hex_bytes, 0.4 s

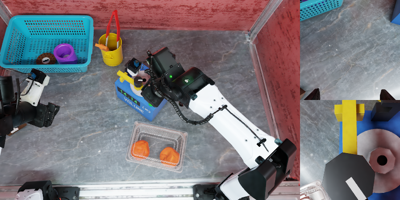R 26 651 312, -39 86 32, 57 -4 82, 14. L -283 638 248, 18 82 54, 95 1 -32, 62. Camera 851, 5 92 39, 100 -6 0

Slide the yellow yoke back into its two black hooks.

7C18158538067E87FFFFF8008008008008008004CE
